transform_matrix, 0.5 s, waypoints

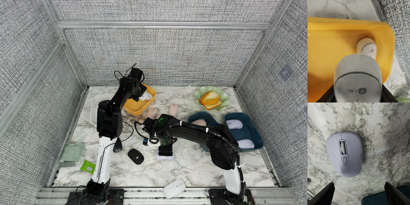R 222 -10 73, 5 -17 -98, 99 -7 7, 78. L 573 151 104, 46 -15 -87, 69 -56 46, 59. Camera -130 69 881, 63 -1 -77, 0 -100 1
right matrix: 0.085 0.995 0.054 0.222 0.982 -0.074 -0.175 -0.010 -0.170 0.067 -0.983 0.073; gripper: 0.078
left matrix: 0.559 0.689 0.461 0.573 0.815 -0.559 -0.154 0.151 0.151 0.462 -0.874 0.104; gripper: 0.059

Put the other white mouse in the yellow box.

right matrix: -0.021 1.000 0.000 0.210 0.982 0.021 -0.186 0.000 -0.186 -0.004 -0.983 0.067; gripper: 0.079
left matrix: 0.523 0.686 0.506 0.589 0.840 -0.514 -0.172 0.154 0.142 0.515 -0.845 0.107; gripper: 0.041
